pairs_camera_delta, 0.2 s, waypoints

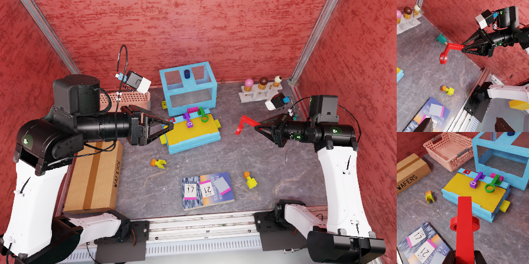R 199 -17 684, -74 -11 66, 59 -58 56, 13. L -84 -22 511, 86 -6 51, 50 32 -81, 52. Camera 887, -2 -53 -85

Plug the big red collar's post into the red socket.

R: position x=-71 y=+0 z=-69 rotation rx=+2.3 ry=-22.9 rz=+3.8 grip=-13 | L: position x=+14 y=+46 z=-17 rotation rx=+6.2 ry=+13.9 rz=+10.1 grip=+1
